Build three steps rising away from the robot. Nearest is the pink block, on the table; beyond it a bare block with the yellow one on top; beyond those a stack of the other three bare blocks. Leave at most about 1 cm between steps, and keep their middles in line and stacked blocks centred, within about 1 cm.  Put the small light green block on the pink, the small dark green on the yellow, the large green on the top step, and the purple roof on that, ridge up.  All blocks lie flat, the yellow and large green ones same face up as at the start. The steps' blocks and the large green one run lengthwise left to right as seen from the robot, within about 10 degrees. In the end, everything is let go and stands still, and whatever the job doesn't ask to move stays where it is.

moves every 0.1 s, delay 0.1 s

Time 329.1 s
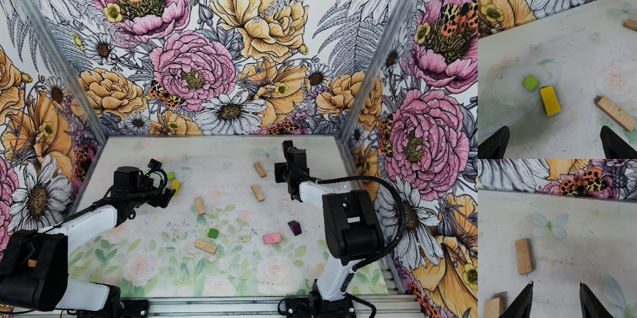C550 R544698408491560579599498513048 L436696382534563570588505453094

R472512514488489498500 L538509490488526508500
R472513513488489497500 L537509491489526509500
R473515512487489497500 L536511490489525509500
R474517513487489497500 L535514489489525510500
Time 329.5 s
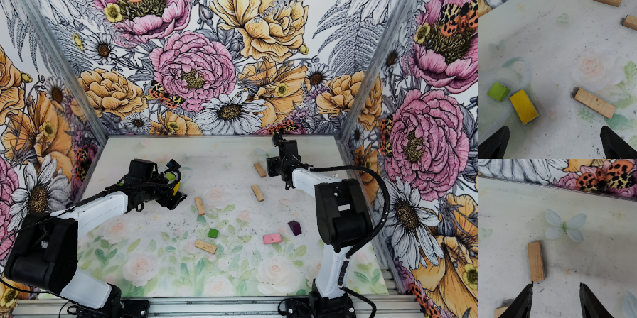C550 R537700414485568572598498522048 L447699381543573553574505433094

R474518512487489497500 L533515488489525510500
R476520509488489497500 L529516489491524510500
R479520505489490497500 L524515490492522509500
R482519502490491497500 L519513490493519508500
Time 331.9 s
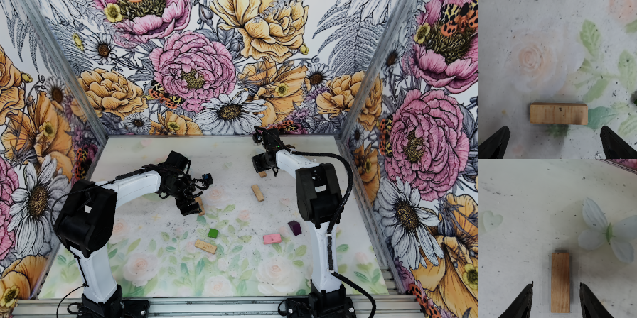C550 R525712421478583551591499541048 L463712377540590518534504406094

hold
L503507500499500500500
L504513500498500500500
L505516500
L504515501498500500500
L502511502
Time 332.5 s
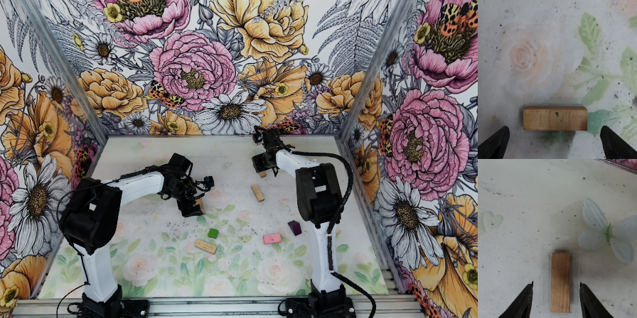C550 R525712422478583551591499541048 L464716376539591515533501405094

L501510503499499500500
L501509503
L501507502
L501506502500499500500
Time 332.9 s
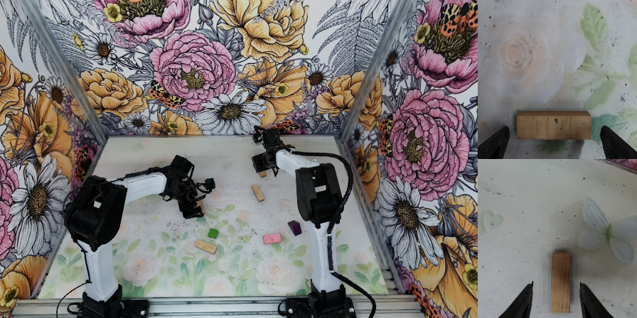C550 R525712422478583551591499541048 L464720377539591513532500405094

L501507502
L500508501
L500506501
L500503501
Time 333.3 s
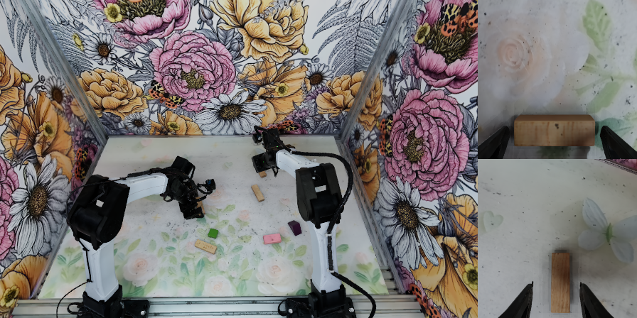C550 R525712422478583551591499541048 L464722377539591513532500405094

hold
hold
L499502500
L499502499
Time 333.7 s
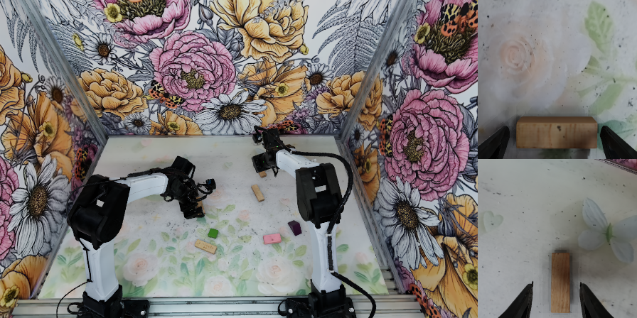C550 R525712422478583551591499541048 L465721377539591514532500405094

L499503498
L498503498
L498503497
L498503497
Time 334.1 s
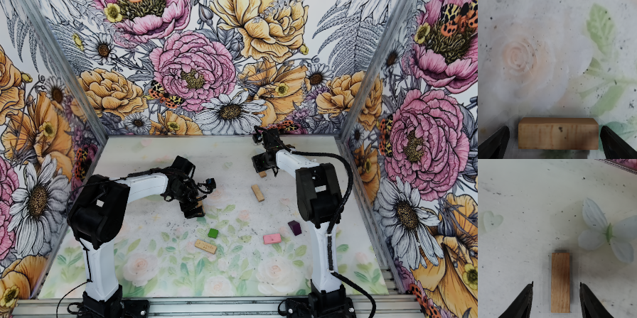C550 R525712422478583551591499541048 L465721378539591514533501406094

L498502498
L499501499
hold
hold
L500500499499500501460
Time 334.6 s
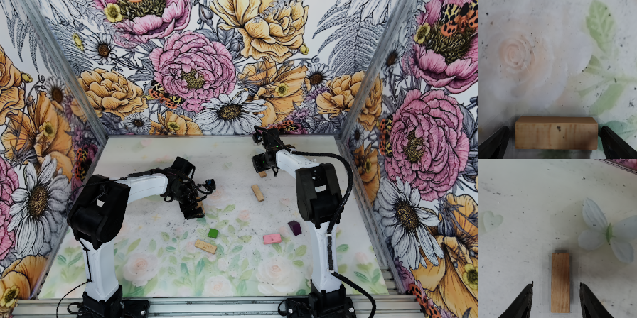C550 R525712422478583551591499541048 L465722377539591514533500406094

L500500499499500501460
L500500499499501500460
L500500500500501500460
L500496500500501500460
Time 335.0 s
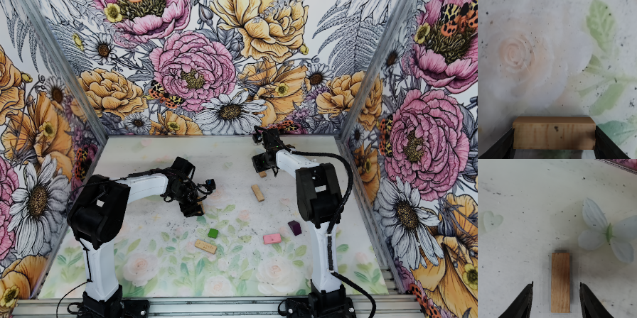C550 R525712422478583551591499541048 L464722377539591514533500406075

L500493499500500500460
L500479500503500499490
L500466500505500497490
L506464502505498497490
L512464505506495497490
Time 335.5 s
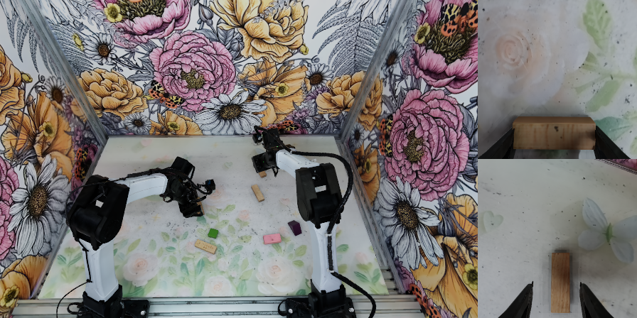C550 R525712422478583551591499541048 L464721376538592513534499406075

L516471508505488497490
L517475510504482497490
L517475514505476497490
L517474518506473496490
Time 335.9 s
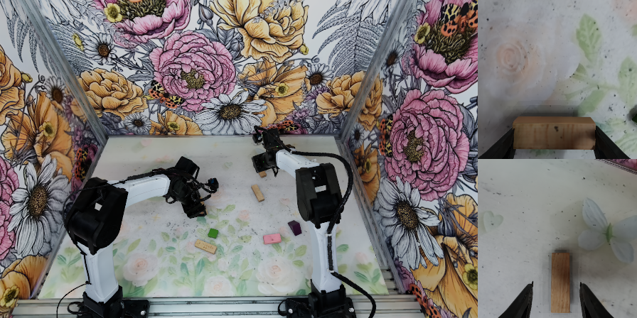C550 R525712422478583551591499541048 L468719374536592515542498409075

L517473519507471496490
L517473520508470495490
L518473521508470495490
L518473523508469495490
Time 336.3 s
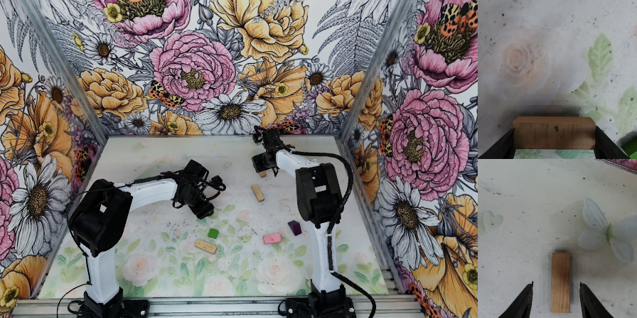C550 R525712422478583551591499541048 L472719374529593522563499422075

L518474523508469495490
L517478522507469495490
L515485519506469496490
L514491517504469496490
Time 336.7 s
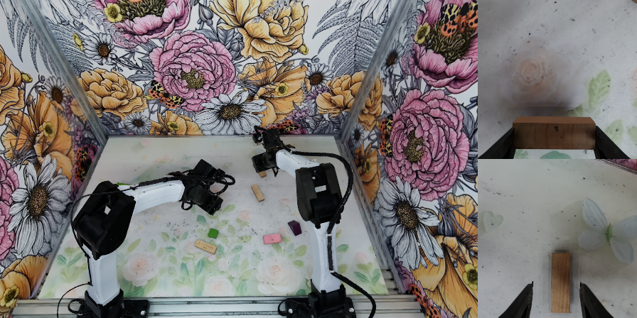C550 R525712422478583551591499541048 L477715377523592532581500441075

L513494515503469497490
L512494514503469497490
L507492513504477498490
L505493511504478498490
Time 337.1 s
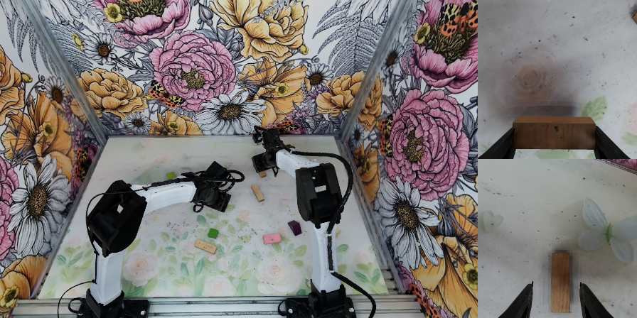C550 R525712422478583551591499541048 L482716379515592537593500464075

L503493511504480498490
L505494512504480498490
L506496510504481498490
L505496510504480498490
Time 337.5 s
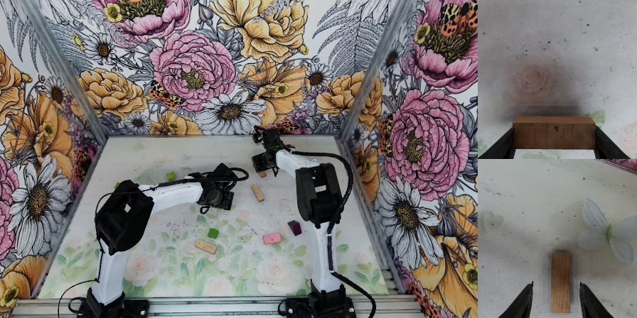C550 R525712422478583551591499541048 L484717379508592539598499481075

L504497509503480499490
L503495509504484499490
L501493509504489499490
L499491507504493500490
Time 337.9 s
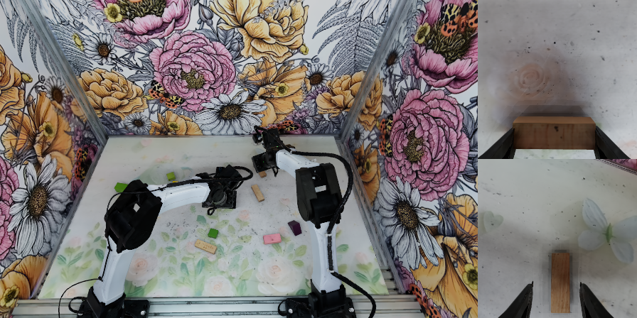C550 R525712422478583551591499541048 L485719380503592540600499496075

L499491508504496500490
L500491508504497500490
L500491508504498500490
L501492507503499500490
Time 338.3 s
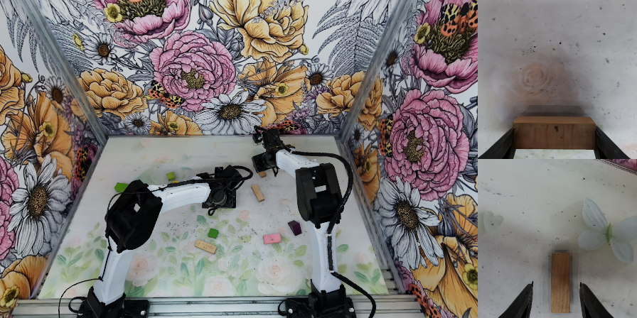C550 R525712422478583551591499541048 L485719380501591541600499500075

L500494505
L500496503
hold
hold
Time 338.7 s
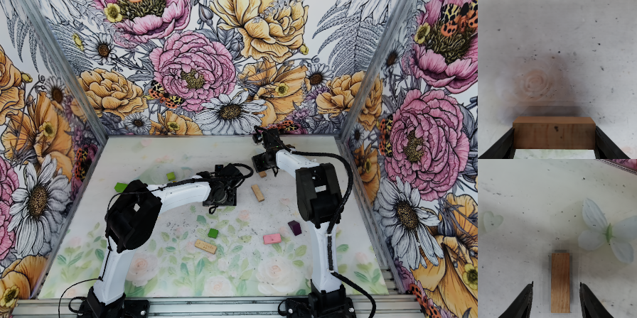C550 R525712422478583551591499541048 L485717382501590543600499501075

hold
hold
R502508500 L501504500
R503514501499501500500 L502507499
R503519500 L502509499
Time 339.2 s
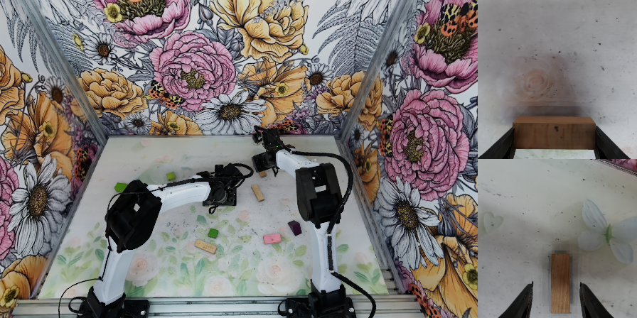C550 R524712422478582552591499541048 L485717382501590543600499501075

R502524498496501499500 L502511499499500500490
R503526496495500499500 L501512499
R503525495495500499500 L501511499
R503521496496500499500 L501509499
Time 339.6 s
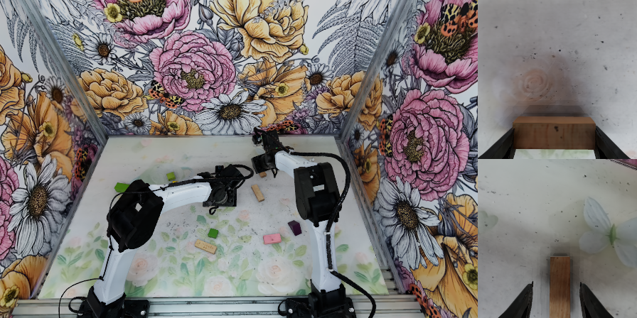C550 R524716423478583551591499541048 L485719382500591542600500501075

R502516497497500499500 L502507499
R502516497497500499500 L501509499499500500490
R502517497497500499500 L501511499
R502516497 L501511498
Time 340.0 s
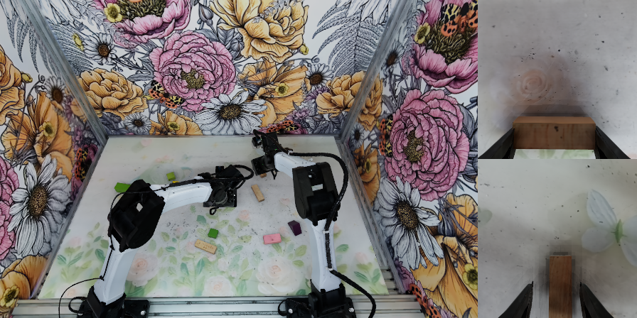C550 R524718422478584550591499541048 L485720382500591542600500501075

R502513497 L501507499
R502511497 L502504500
R502510497 L502503500
R503510497 L502503500
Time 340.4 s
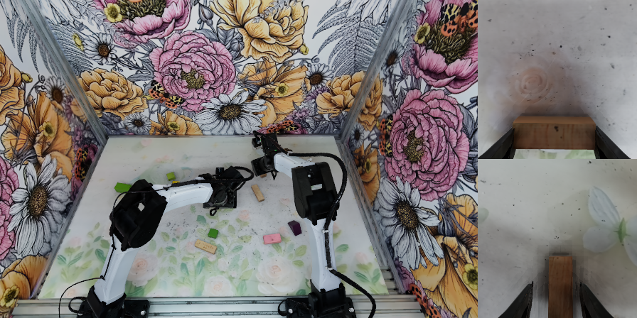C550 R524720423478584550591499541048 L485721382499591541600500501075

R502510496 L501503499
R502509496 L501503499
R502507497 L500503498
R502505497 L499503497
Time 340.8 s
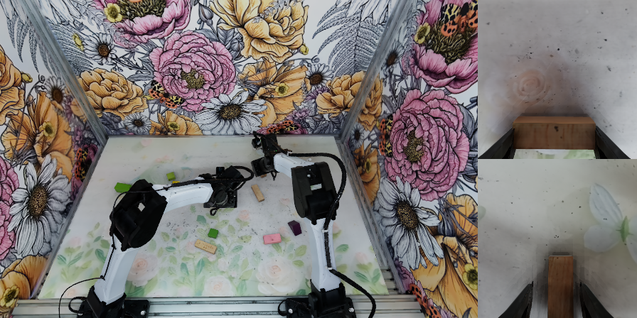C550 R524721422478584549591499541048 L486721382500591542600500501075

R502504497 L499503497
R501503497 L499502497
R500503497 L499503497
R500501498 L499502497
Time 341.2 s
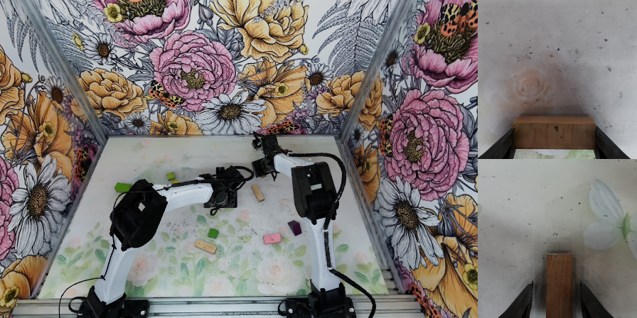C550 R525722422479585549591500541048 L486722382500591542600499501075

L499502498
hold
hold
hold
R500499500500500500460 L500500499499500500519
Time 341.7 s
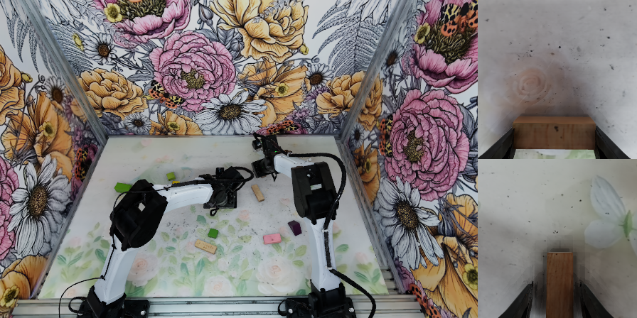C550 R525722422479585548591499541048 L486722382500591542600500501075

R500499500500500500460 L500500499499500500519
R500499500500500500471 L500500499499500500518
R500500500500500501477
R500496500500500501477 L499492500501500500500
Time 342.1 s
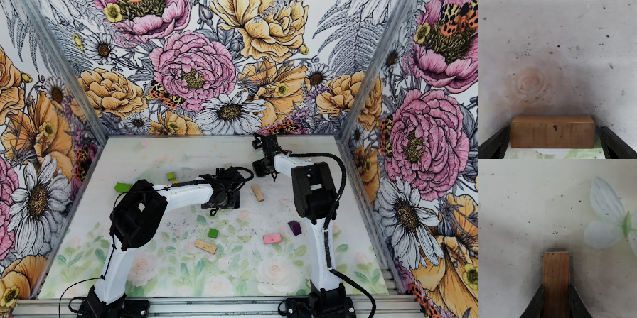C550 R525722422479585548591499541024 L486722382500591541600499501092

R499493500500500501477 L500485500
R499479500502500501490 L500476501503500498500
R499466500504500502490 L501467501505500497500
R494462495504498502490 L501463497505501496500
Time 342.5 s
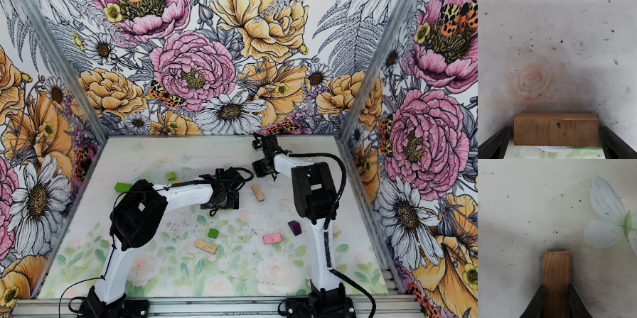C550 R525722422479585548591499541024 L485722381499592540600500501093

R489460490504495502490 L499462492505501496500
R480462483504488501490 L496467483503504497500
R472467476503481501490 L494473477502506498500
R464474470502474501490 L493478472500508499500
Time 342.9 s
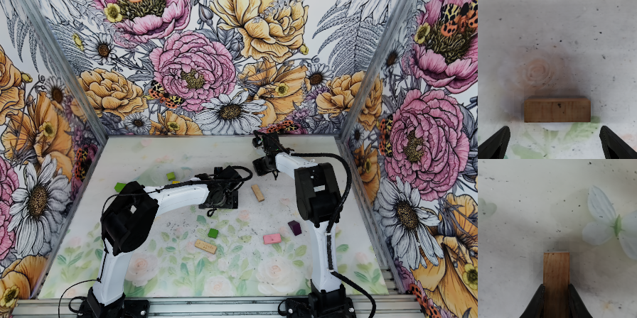C550 R524716419477584549590498545024 L484716377502591541600499499093

R460476467501471501490 L494479471500509498500
R461477467502470502490 L495480470501510497500
R462477467502470502490 L495481470501510497500
R462479465502470502490 L496482471501511497500
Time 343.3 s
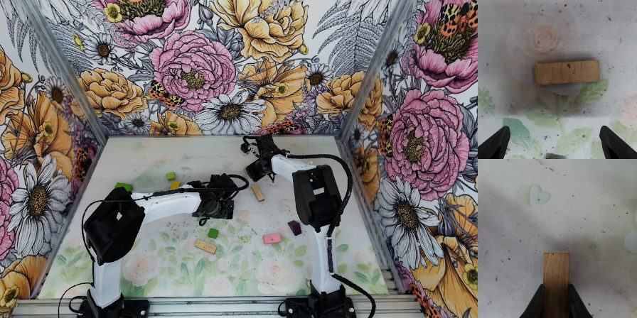C550 R515715410467585541575498566024 L480715366503593538600500492093

R461480465502470502490 L498483472501511497500
R461481464501470502490 L497485472501511497500
R462482463501469502490 L496487471501511497500
R463483463501469503490 L496488471501511497500
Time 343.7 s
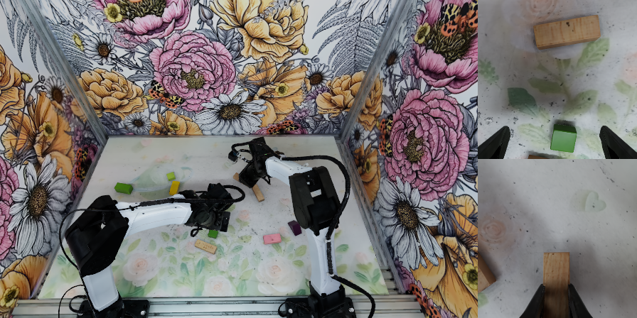C550 R505714401458585530555498584024 L478714355506594534598500482093

R463483463501470503490 L496490471500511497500
R472482473501478504490 L500489482501508496500
R474483475501479503490 L501491484501507496500
R476484478501481504490 L501492486502507497500
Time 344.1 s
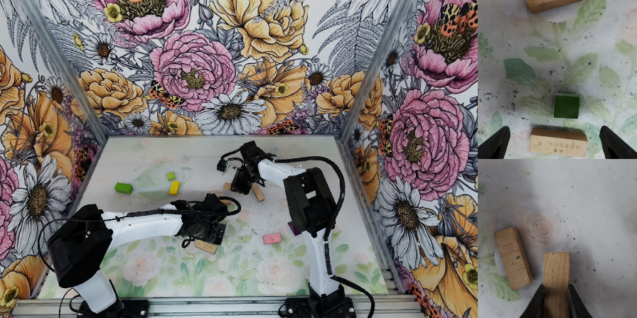C550 R496715392452586518532498595024 L475714346509595531596499474093

R476485479501481503490 L499494483501507497500
R479485484501485504490 L501492489502506497500
R481488486500487504490 L502493493502505497500
R484491487499488503490 L502494495503504497500
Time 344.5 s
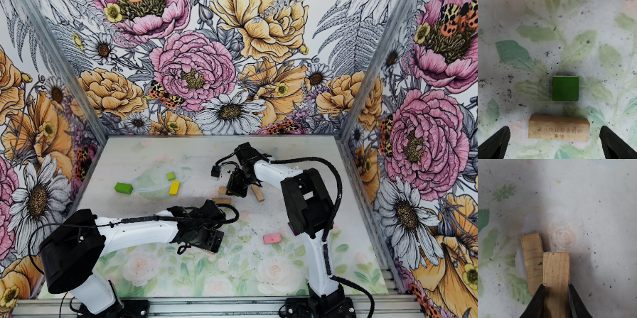C550 R492714388449585512517496598024 L474715341511595529595499469093

R484493487499489503490 L502495494502504497500
R484495487498490503490 L502494494502504497500
R485499486497490502490 L503493496502504496500
R486500486497491502490 L503493496503504496500
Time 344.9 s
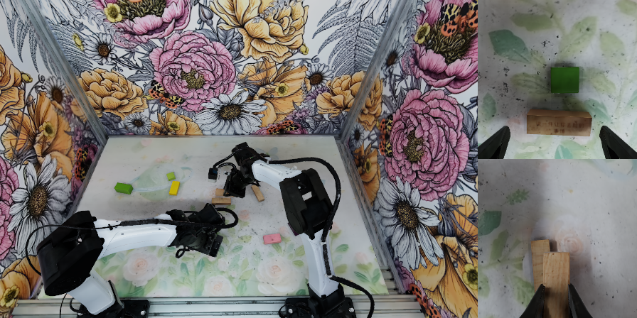C550 R489713386448585509509495599024 L473716338511595528594499466093

R486500487497491502490 L502494496502504497500
R487498488497492502490 L503493497503504497500
R489497490497494503490 L504492500503503497500
R491496492497496503490 L504491501503502496500
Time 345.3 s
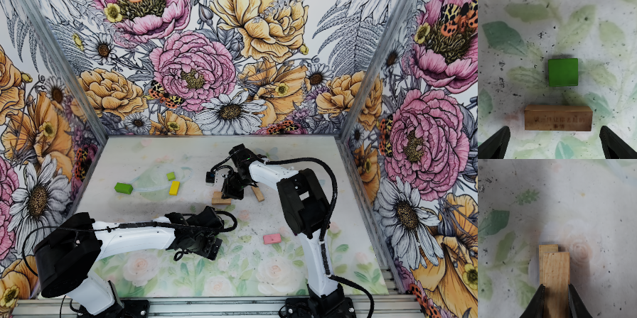C550 R487715384448585506503494600024 L473717336512596527593499464093

R492495493497497503490 L504490503503502496500
R493495493496497503490 L504490503503501496500
R493496493496497503490 L504491503503501497500
R494496494497498502490 L503492503502501497500
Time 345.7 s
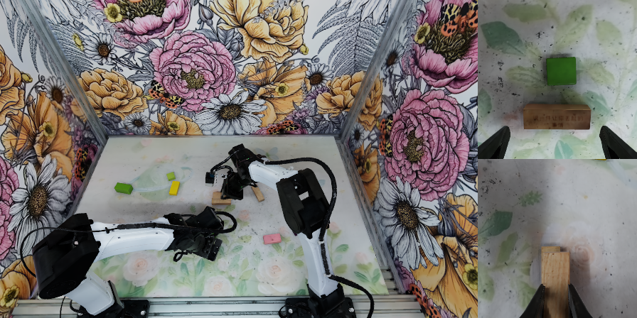C550 R487714383447585505501495600024 L473716336513595528593498463093

R495498495 L502496502
R498499496 L501498501
hold
hold
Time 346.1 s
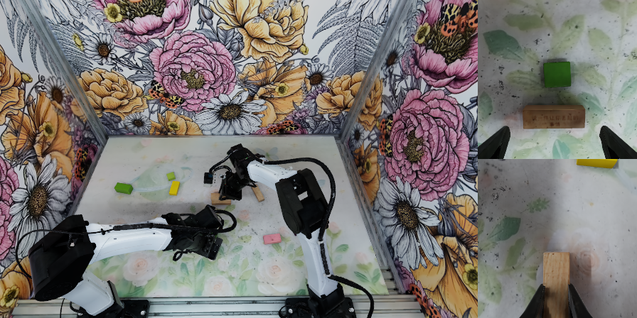C550 R485714382446584502499497600024 L474715336515594529593497462093

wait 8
R501504502 L500506500499500502500
R501508502500500499490 L500511500498500503500
R501510502 L500514500498500503500
R501511502499500498490 L500517500497500504500
R500510502 L500517500497500504500
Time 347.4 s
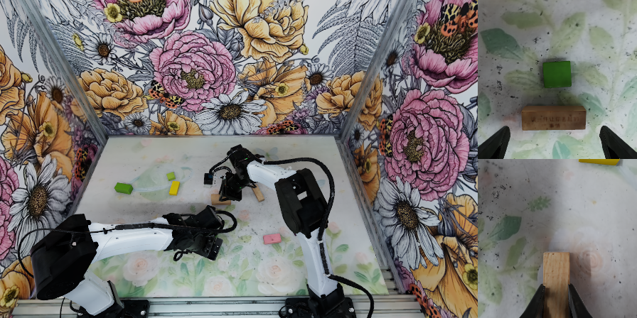C550 R485715381446584501499499600024 L474716336515595528593497462093

R500509502 L500516499497500503500
R501507502 L500513500498500503500
R501508502 L500513500498500503500
R501509502 L499515500498500503500
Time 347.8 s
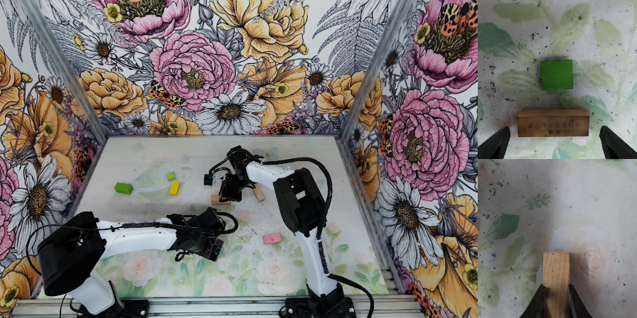C550 R485717381447585500499499600024 L474719336513595527593498462093

R501509502 L499513500498500503500
R502508501 L499511499498500503500
R502507500 L499509499498500503500
R502506500 L498508499
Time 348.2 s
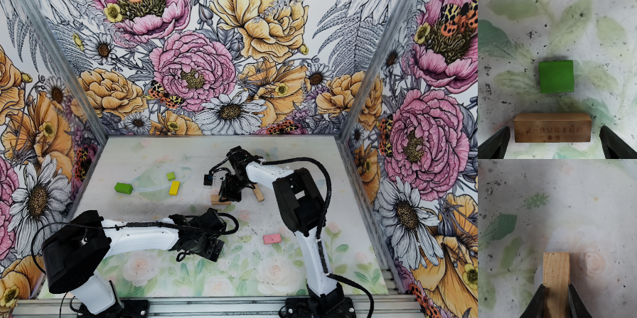C550 R485717382446584500499499600024 L474720336512596526593498462093

R502506500 L498508499
R503507500 L499507499
R503507499 L499506499
R503506499 L500502500
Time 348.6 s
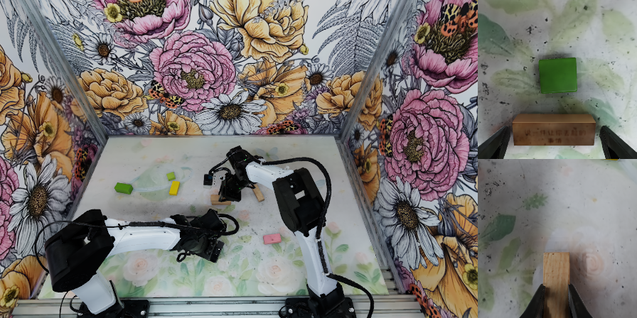C550 R485717382446584501499498600024 L474722336511596525593500462093

R502505498
R502503499 L501498501
R501502499 L501498501
L501498501
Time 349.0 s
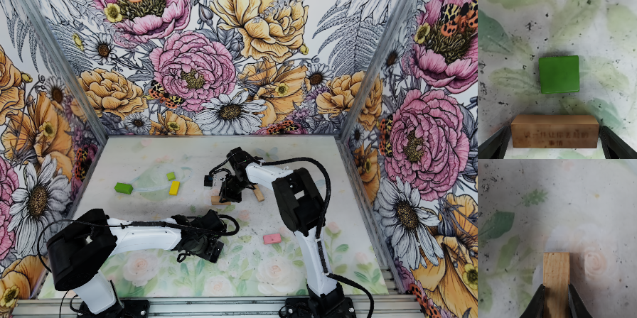C550 R485719382447585501500499600024 L473723336510596525593500462093

L501498501
L501499501
hold
hold
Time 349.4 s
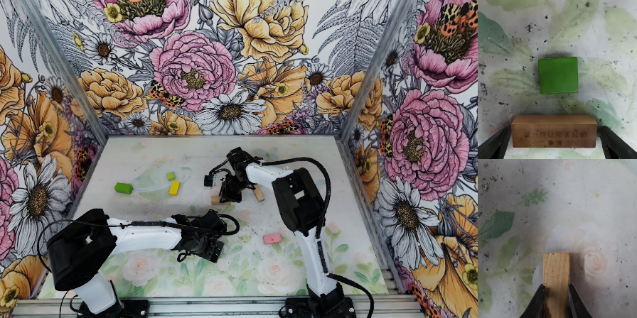C550 R485719382447585501500499600024 L474722336510596525593500462093

hold
R501500500499500499540 L500500501501500500460
R501500500499500499540 L500500500500500500460
R500500500499500499540 L500500501500500500460
R500499499499500500523 L500500501500500500460
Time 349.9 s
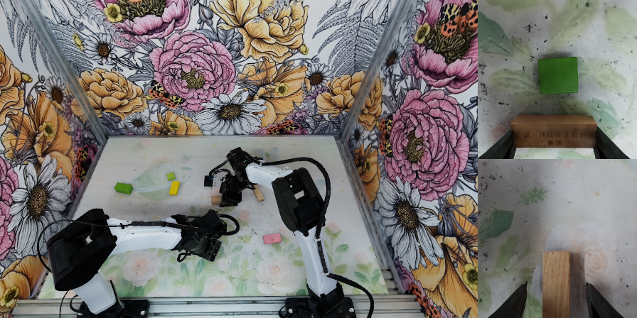C550 R485719382448585501500499600063 L474722336510596525593500462074

R499490500500500501517 L501500500500500500460
R499482501502500502508 L501500500500500500460
R498472501503500503500 L500496500501500499490
R498463502505500504500 L500493501
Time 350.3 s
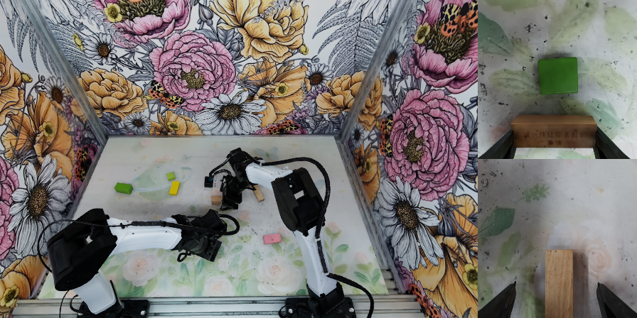C550 R486720381448586500500500600082 L474722336510596525593500462074

R503459498505503504500 L500479501504500496490
R508457494505506504500 L501466501506500493490
R516463487504514502500 L501467502506500493490
R522472483502521500500 L500475502504499495490
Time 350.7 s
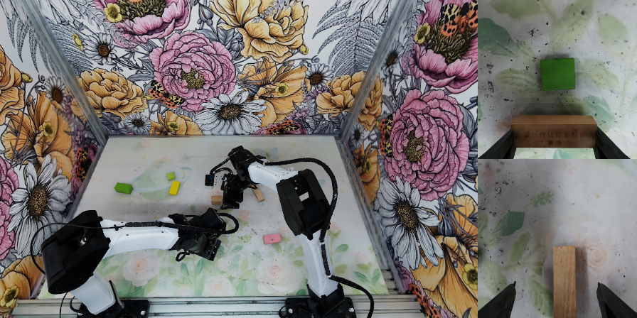C550 R488714379448585502502499600082 L474718336513595527593498462074

R526478484502526499500 L498489502
R526479487503529499500 L499493503
R525479490503531499500 L501492506
R524481490503532500500 L503491507
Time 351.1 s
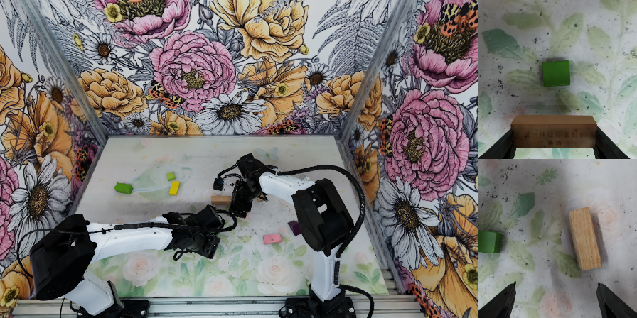C550 R498711370454588510524501597082 L474714336515595528592497462074

R523483489503532500500 L503492510501498499490
R524486487503532500500 L502493512501497500490
R524487487502532500500 L503494517501495500490
R525487488502532501500 L503494520500493500490
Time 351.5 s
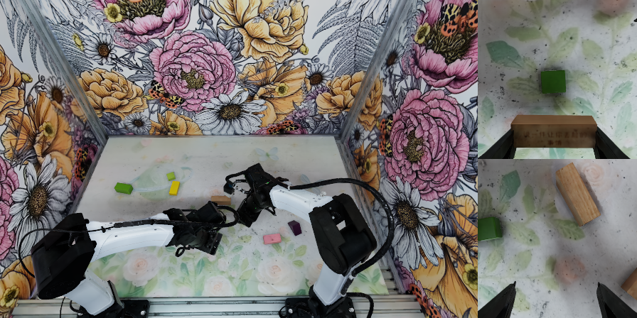C550 R507710363463591521551501586082 L476712339516594529593496463074

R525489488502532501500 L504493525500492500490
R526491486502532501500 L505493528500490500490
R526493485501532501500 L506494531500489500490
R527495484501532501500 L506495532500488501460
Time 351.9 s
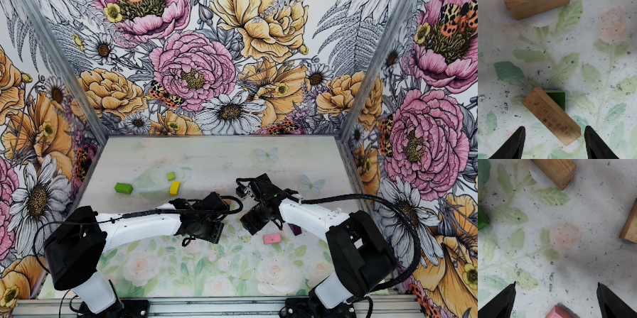C550 R516710356473592528573500568082 L479710347514594530595495469048

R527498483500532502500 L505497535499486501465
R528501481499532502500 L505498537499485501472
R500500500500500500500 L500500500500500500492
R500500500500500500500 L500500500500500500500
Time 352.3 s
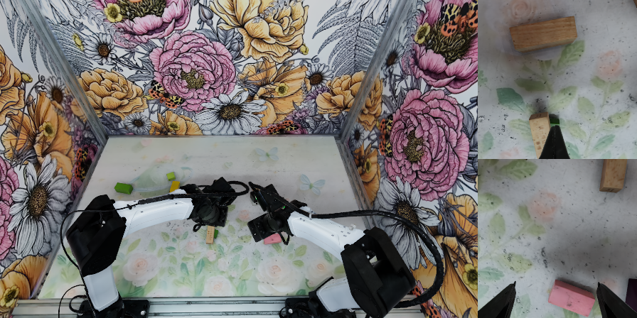C550 R524712350482593532589501546082 L483709357512594531598494480000

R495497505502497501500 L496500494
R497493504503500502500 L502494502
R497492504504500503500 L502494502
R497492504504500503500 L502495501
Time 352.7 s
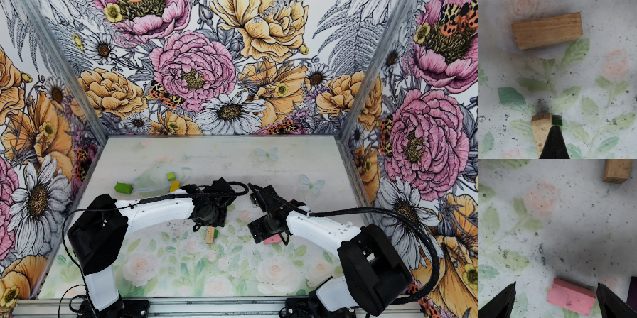C550 R524713349484594529588500548082 L482710356510595530598496480000

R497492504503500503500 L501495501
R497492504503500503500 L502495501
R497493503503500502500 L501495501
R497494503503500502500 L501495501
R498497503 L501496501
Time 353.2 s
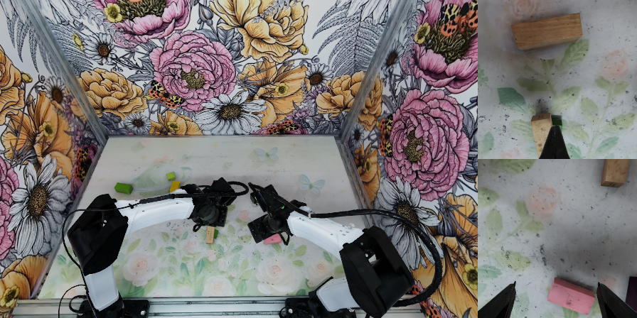C550 R524712350483594531588501548082 L482710356510595530598495480000

R499499502 L501496501
L501496501
L501496501
L501496501
